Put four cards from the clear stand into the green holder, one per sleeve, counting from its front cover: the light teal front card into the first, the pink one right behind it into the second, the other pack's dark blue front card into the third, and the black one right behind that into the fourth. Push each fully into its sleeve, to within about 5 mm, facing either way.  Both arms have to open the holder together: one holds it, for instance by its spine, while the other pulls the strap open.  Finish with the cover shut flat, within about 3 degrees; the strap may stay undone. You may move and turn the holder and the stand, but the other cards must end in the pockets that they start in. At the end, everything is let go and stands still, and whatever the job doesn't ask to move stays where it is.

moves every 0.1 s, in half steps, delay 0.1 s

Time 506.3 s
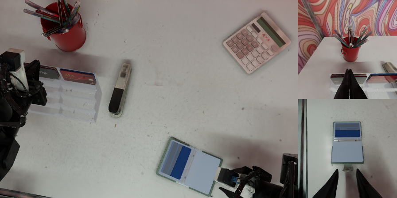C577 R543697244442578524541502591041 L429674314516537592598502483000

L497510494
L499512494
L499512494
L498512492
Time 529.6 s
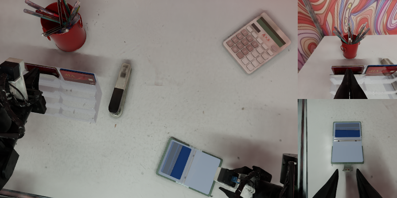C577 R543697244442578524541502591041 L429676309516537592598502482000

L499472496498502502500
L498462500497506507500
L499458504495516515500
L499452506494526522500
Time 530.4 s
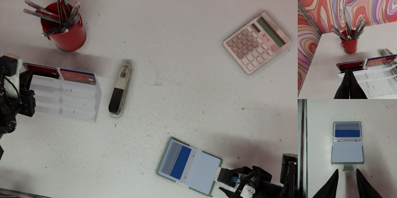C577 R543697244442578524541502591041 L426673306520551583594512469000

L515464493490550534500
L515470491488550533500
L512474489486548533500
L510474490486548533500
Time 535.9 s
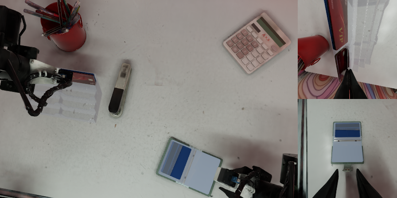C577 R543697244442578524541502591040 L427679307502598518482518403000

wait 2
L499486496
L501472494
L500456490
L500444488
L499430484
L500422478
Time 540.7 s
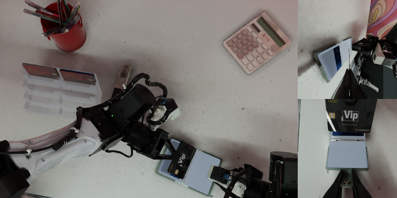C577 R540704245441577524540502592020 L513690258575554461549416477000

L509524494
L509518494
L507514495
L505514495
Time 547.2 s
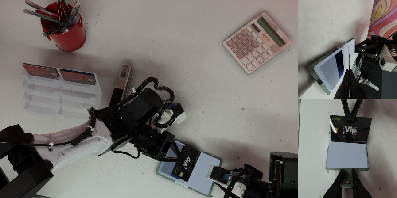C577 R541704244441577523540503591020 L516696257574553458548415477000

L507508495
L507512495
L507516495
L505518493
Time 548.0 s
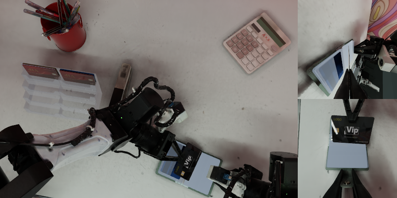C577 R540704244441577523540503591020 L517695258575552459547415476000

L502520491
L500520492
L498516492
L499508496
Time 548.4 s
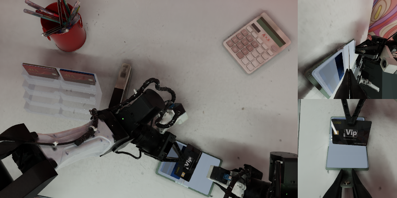C577 R540704244441577523540503591020 L517697257574552458547415477000

L497504496
L497504496
L497504496
L497504496
L497504496
L495504497
L496504499
L496504499
L498504498
L498504498
L498504498
L496504499
L496504499
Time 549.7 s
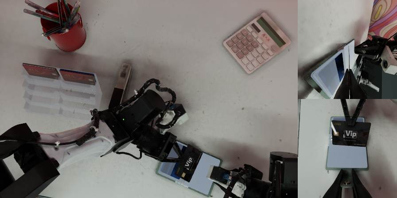C577 R540704244441577523540503591020 L518697257574552458547415477000

L498504498
L498502498
L498502498
L498502498
L498502498
L494498499
L492494500
L485494499
L481494498
L481494498
L483494497
L485494499
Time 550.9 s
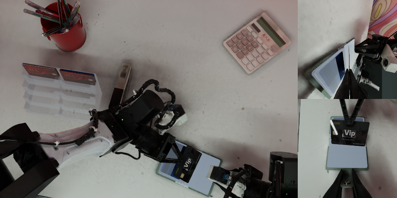C577 R541704244441578523540503592020 L517697256574551457546414477000

L487496498
L488498500
L488502500
L490504500
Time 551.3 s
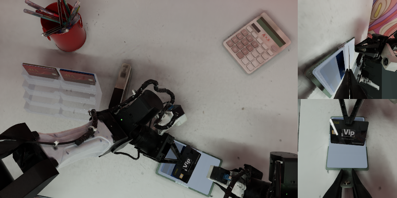C577 R541704244441578523540503592020 L516697256574551457546414477000

L492504502
L492504502
L492502502
L492504502
L492502502
L492502502
L492504502
L494502501
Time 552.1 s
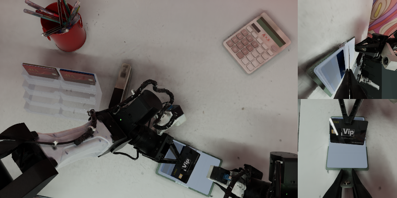C577 R541704244441578523540503592020 L516697256574551457546414477000

L496502501
hold
L505494503
L505496503
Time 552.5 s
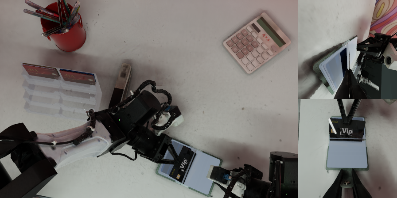C577 R541704245441578523540503592021 L515698256573553457548415478000

L505496503
L505496503
L505496503
L505496503
L505496503
L505496503
L505496503
L505496503
L505496503
L505496503
L505496503
L505496503
L505496503
L505496503
L505496503
L502496502
L502498502
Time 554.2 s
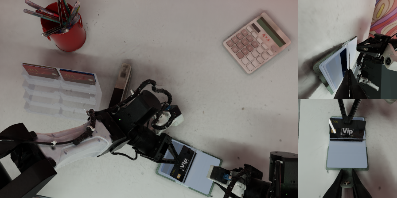C577 R541704245441578523540503592021 L515698256573553457549415478000

hold
hold
L502496500
L502496500
L502496500
L502496500
L502496500
L502496500
L502496500
L502496500
L502496500
L502496500
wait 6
L502496502
L504494501
L504494501
L502496500
hold
hold
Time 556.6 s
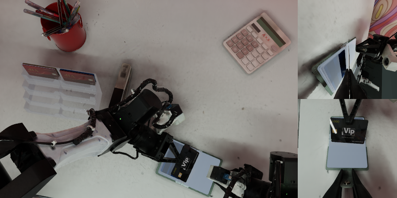C577 R541704245441578524540503591021 L516697257574553458548415477000

hold
hold
L502500498
hold
hold
hold
hold
hold
hold
hold
L502500500
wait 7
L500504498
L500506498
L500506498
L500506498
L500506498
L500506498
L500506498
L500506498
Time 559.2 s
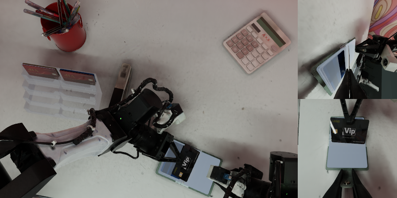C577 R541704245441578524540503591021 L516697257574552458547415478000

L497506496
L497508496
L497508496
L497508496
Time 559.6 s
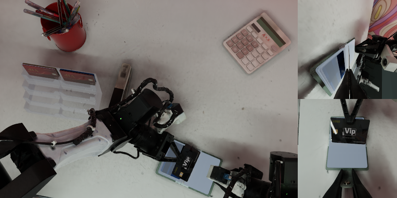C577 R541704245441578524540503591021 L516697257574552458547415477000

L495508497
L495508497
L496506499
L496506499
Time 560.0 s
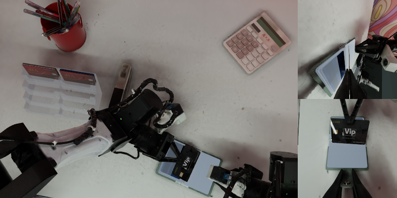C577 R541704245441578524540503591021 L516697257574552458547415477000

L496506499
L496506499
L496504499
L496504499
L496504499
L496504499
L496504499
L498504498
L498504498
L498504498
L498504498
L498504498
L498504498
L496504499
L494504499
L494504499
L493504497
L493504497
L495504497
L495504497
L495504497
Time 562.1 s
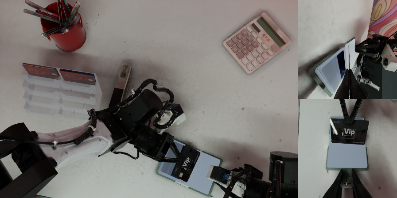C577 R541704245442578524540503591021 L516697257574552458546414477000

L495504497
L496504499
L496504499
L496504499
L498504498
L498504498
L498504500
L496504501
L498504500
hold
L496502501
L496500503
L496500503
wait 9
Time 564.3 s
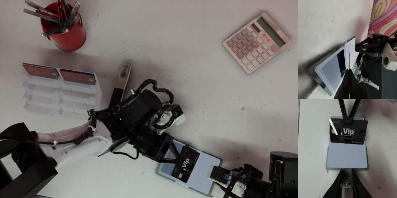C577 R541704245442578524540503591020 L515698256573553457548415478000

L505492505
L505492505
L505492505
L505490505
L505488505
L505488505
L505488505
L505488505
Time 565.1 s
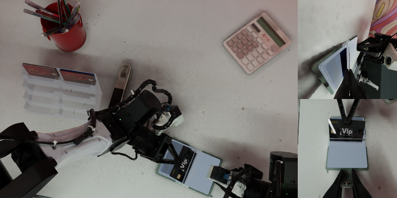C577 R541704245442578524540503591020 L515698256573553456548415478000

L505490505
L505490505
L505490505
L507490505
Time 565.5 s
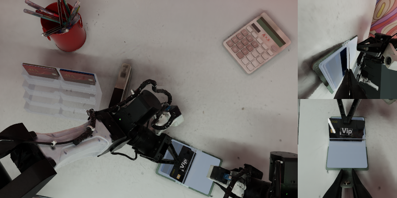C577 R541704245442578524540503591021 L515698256573553456549415479000

L507490505
L507490505
L507492505
L507492505
L507492505
L507492505
L507494505
L507494505
L507494505
L507496503
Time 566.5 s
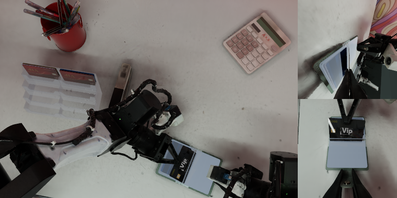C577 R541704245442578524540503591020 L515698256573554457549416479000

L507496503
L504496501
L504498499
hold
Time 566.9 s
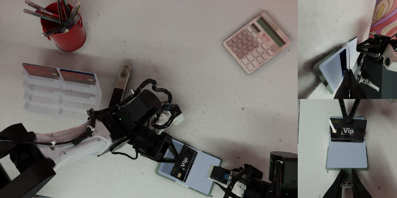C577 R541704245442578524540503591020 L515698257573553458549416478000

hold
hold
L499502496
L499502496
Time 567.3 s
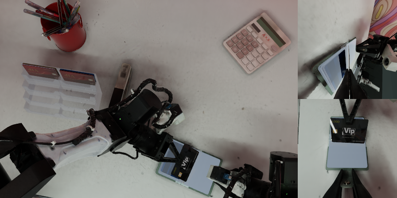C577 R541704245442578524540503591021 L516697257574553458548415477000

L499502496
L499502496
L499502496
L499502496
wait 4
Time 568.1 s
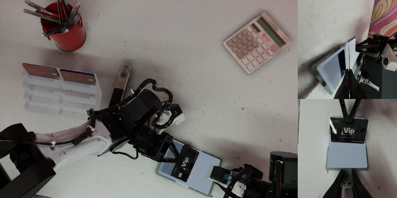C577 R541704245442578524540503591021 L516697257574552458547415477000

hold
L498504500
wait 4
L502502500
L504504499
L504502499
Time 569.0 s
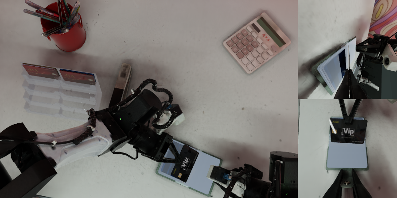C577 R541704245442578524540503591021 L515698256574552457548415478000

L504500499
L504498501
L504498501
L503498504
L503498504
L502498502
L502498502
L503498504
L503498504
L503498504
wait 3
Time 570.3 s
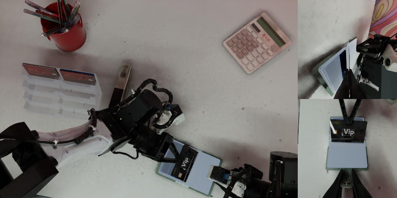C577 R541704245442578524540503591021 L516698257574552458547415477000

hold
L495504497
L495504497
L493504497
L493504497
L493504497
L493504497
L493504497
L493504495
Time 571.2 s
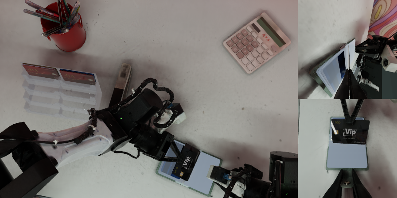C577 R541704245442578524540503591021 L516698257574552458547415477000

L495504495
L495504497
L496502499
L496502499
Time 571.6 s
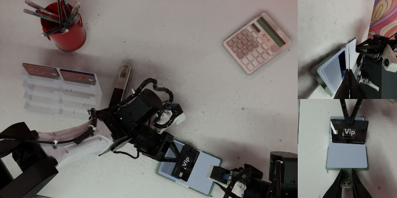C577 R541704245442578524540503591021 L516698257574552457547415478000

hold
hold
hold
hold
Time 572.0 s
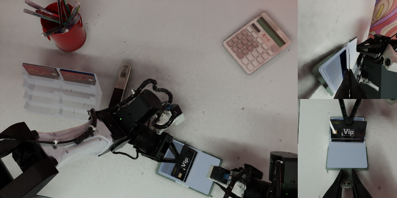C577 R541704245442578524540503591021 L515698256574553457548415478000

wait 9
L502496500
L502496500
L502496500
L500496502
L500496502
L502496502
L502496500
hold
L500496502
hold
hold
hold
hold
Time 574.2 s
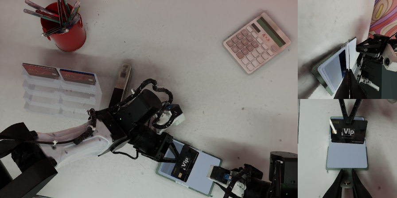C577 R541704245442578524540503591021 L515698257574552457548415478000

hold
R496500501 L500500500
R492500502 L502502500
R493500503
R494500503
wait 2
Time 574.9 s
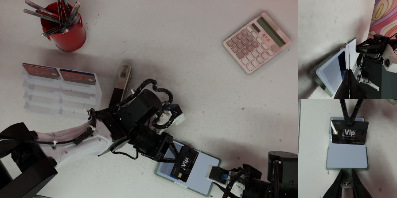C577 R540704245441577523540503592021 L515698257574552457548415478000

hold
hold
hold
hold
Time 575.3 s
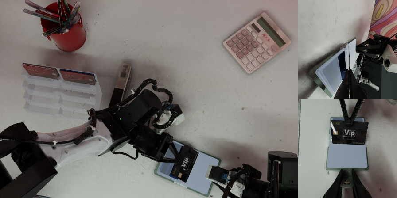C577 R540704245441578523540503592021 L515698257574552457548415478000

hold
hold
hold
hold
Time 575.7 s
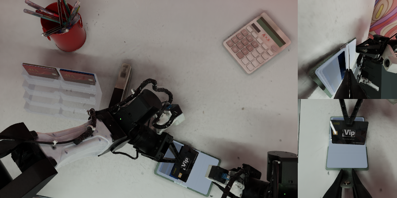C577 R540704245441578523540503591021 L516698257574552457548415478000

L502502500
L504500497
hold
hold
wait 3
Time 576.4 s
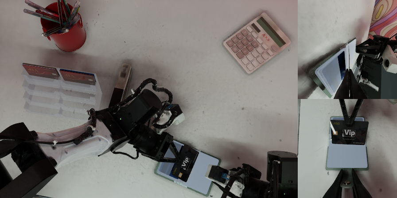C577 R540704245441578523541503591020 L516698257574552458548415478000

hold
hold
hold
L499502496
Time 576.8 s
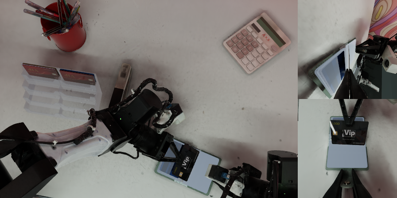C577 R540704245442578524541502591020 L516698257574553458548415478000

L499502496
L499502496
L499502496
L499502496
L499502496
L499502496
L499502496
L499502496
L499502496
L499502496
L499502496
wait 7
L499498496498500498500
L498494498497500494500
L500490498494500489500
L500488498491500483500
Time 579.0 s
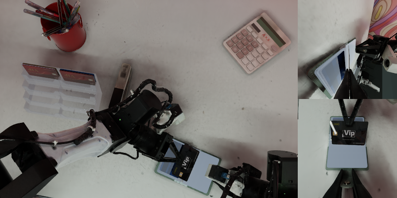C577 R540704245442578524541502591020 L516698257575552459547415477000

L500486498489502486500
L500486500489502488500
L502484502492502491500
L502484502495502493500
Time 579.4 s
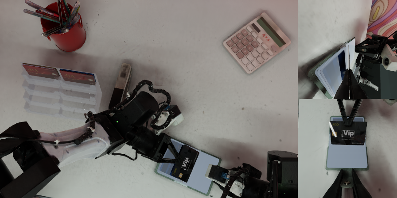C577 R540704245442578524541502591020 L516698256577549458544413479000

L502484502495502493500
L502486502495502493500
L502486502497502493500
L503488504499502494500
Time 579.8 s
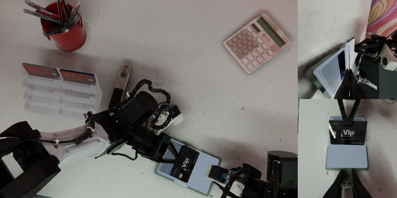C577 R540704245442578523541503591020 L516698256577547457543412481000

L503492504
L501494504
L501496506
L501498506
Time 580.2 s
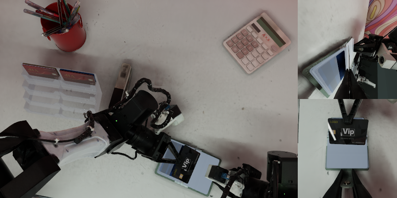C577 R540704245442578523541503591020 L516697256578545456541411482000

L501498506
L501498506
L501498506
L501498506
L501498506
L501500504
L503500504
L503500504
L501500504
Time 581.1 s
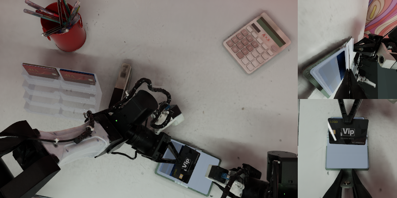C577 R540704245442578523541503591020 L516697256578545456541411481000

L501500504
hold
hold
hold
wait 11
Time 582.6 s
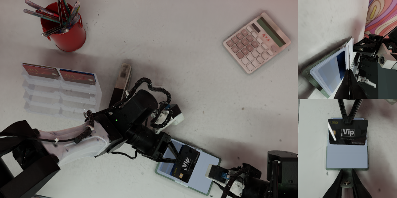C577 R540704245442578524541502591020 L516697256578545456541411481000

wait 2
L502496500497500494500
L504494499496500491500
L506492499493500485500
L505494495493502483500
R499500496 L502498491493502485500
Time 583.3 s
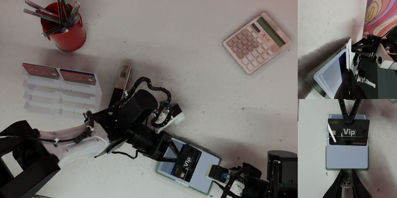C577 R540704246442577524541502591020 L516695257579543456539410482000

R499500496 L500500492494502489500
R499500496 L500502492495502493500
R501500496 L498502492497504494500
R499500496 L498504492
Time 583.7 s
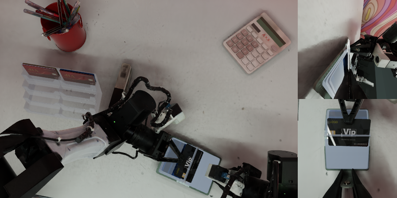C577 R540704246442577524541502591020 L517695257581538456535408484000

R499500496 L497506494
R499500496 L497506494
R499500496 L497504494
R501502496 L497502496
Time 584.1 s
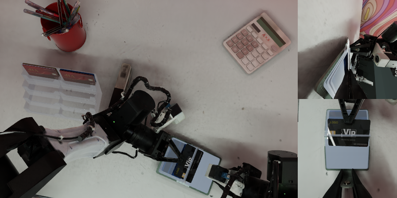C577 R540704246442577524541502591020 L517695257581537455534407484000

hold
hold
hold
hold
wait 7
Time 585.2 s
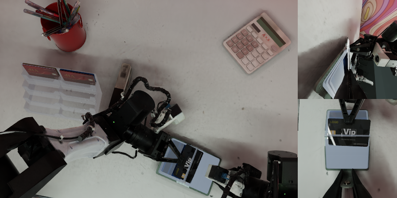C577 R540704245442578524540502592020 L517695256581537455533407484000

hold
hold
hold
hold
